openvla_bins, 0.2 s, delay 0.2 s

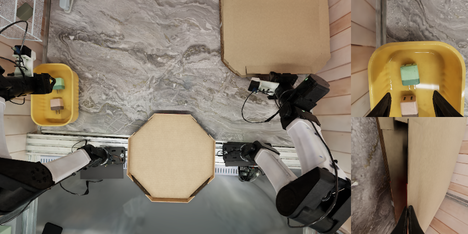R 379 -165 679, -1 -73 68, -1 -68 -73, 4. L -480 -132 639, -8 -31 95, 100 0 8, 57. Camera 739, 0 -2 -100

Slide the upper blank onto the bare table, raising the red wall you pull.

128 130 128 128 128 128 0 128 128 128 128 128 128 159
